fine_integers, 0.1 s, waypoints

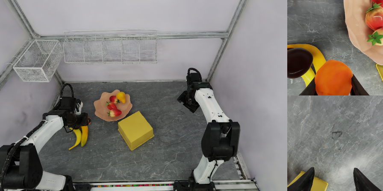R 399 -307 165, 31 0 -95, -65 -73 -21, 66. L 341 275 108, 43 -12 -90, 7 -98 17, 46. Camera -116 -58 892, 63 -1 -77, -2 -100 -1
39900,-30660,16491,-27900,10951,-4442,6624,34085,27540,10806,29176,1595,6444,4629

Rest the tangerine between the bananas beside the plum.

39858,-30584,16409,-27957,10900,-4362,6622,31155,30141,10803,28043,2193,6862,4073
